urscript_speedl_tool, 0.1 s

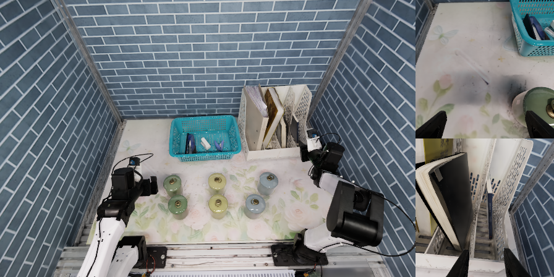R 434 718 555, -2 29 96, 95 -28 11, 41. L -281 734 381, -1 66 75, 100 -1 2, 89. Camera 883, -1 78 63, 100 2 0

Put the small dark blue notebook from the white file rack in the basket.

speedl(in_tool([-0.004, 0.006, 0.057, 0.00, 0.00, 0.00]), a=5) # right
rq_move(141) # right
speedl(in_tool([0.000, 0.000, 0.000, 0.00, 0.00, 0.00]), a=5) # left
rq_move(0) # left
